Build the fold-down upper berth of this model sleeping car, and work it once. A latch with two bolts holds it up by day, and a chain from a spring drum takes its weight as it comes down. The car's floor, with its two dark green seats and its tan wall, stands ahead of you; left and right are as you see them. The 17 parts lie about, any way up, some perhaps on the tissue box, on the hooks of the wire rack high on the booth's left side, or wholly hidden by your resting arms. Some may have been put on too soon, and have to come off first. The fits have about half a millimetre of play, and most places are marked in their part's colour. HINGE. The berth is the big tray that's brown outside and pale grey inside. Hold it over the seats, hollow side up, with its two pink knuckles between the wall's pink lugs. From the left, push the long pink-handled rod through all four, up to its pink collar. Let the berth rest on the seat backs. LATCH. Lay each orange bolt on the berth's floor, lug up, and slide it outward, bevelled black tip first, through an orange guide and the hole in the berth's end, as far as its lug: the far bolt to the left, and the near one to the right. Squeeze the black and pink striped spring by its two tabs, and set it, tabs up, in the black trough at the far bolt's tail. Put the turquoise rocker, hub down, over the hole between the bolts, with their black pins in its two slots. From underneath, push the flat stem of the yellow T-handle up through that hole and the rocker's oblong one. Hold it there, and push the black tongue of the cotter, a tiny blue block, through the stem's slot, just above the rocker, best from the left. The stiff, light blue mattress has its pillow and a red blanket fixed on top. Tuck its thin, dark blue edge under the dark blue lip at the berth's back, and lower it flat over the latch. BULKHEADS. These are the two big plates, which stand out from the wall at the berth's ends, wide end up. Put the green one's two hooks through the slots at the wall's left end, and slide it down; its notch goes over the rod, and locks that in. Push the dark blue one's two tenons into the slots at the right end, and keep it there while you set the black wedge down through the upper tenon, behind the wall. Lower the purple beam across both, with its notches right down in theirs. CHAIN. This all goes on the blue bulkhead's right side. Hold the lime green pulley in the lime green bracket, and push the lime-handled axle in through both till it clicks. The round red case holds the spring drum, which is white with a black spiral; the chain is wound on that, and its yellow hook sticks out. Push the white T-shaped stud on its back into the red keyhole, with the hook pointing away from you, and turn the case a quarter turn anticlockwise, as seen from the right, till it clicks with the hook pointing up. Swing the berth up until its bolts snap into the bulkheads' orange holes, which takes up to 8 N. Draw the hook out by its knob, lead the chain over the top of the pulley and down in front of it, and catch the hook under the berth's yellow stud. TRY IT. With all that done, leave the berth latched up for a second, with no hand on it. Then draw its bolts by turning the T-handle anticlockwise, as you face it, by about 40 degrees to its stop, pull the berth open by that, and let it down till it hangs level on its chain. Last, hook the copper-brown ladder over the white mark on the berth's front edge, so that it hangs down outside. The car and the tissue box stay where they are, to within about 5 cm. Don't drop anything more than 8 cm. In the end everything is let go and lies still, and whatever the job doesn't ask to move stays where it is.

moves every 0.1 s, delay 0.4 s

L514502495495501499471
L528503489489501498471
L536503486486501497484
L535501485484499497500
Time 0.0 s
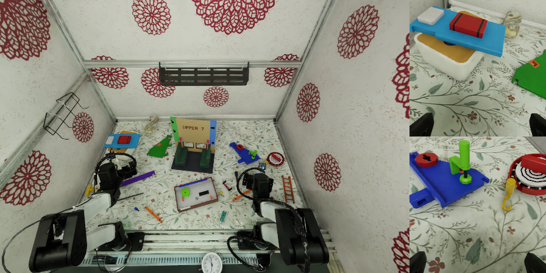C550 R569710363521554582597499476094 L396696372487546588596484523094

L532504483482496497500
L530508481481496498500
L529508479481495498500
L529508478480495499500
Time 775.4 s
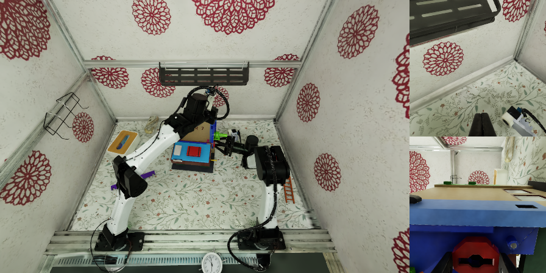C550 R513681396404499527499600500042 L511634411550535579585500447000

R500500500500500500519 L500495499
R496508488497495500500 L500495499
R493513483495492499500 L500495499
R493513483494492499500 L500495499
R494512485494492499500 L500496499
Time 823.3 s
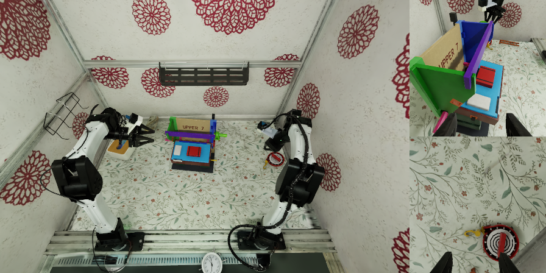C550 R581677387480592533568489572043 L442650381595529512513500401047

R533527502497506491500
R529524502498505492500
R526520502498505492500
R526519502498505492500
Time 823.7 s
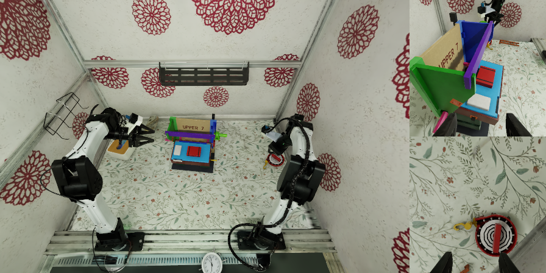C550 R589685388486594531572488569043 L442650381595529512513500401047

R524519501498505493500
R521517500498504494500
R520514499498504494500
R519512499498504494500
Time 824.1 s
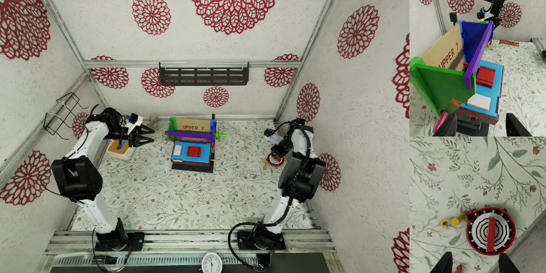C550 R595692388491595530574487566043 L442650381595529512513500401047

R518512498497504495500
R517513498497503495500
R517513498497503495500
R515510498498503495500
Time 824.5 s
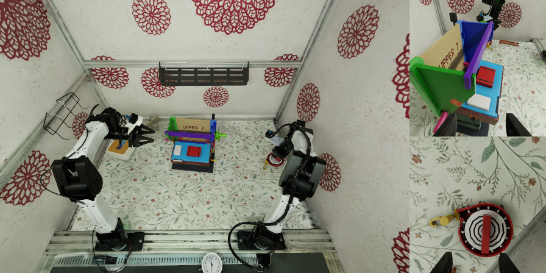C550 R598696389493595529575485564043 L442650381595529512513500401047

R513507497498503495500
R512506497498503496500
R511505497498502496500
R511505497498502496500
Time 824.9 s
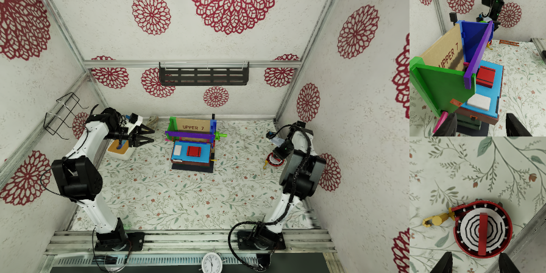C550 R600698389495596528576485564043 L442650381595529512513500401047

R511505497498502496500
R510504497498502497500
R506504498498501498500
R503502499
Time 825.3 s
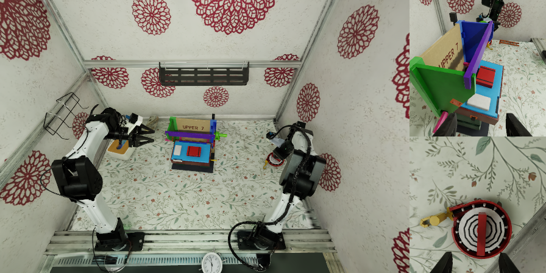C550 R600699389495596528576485563043 L442650381595529512513500401047

hold
hold
R499498501
R499498501
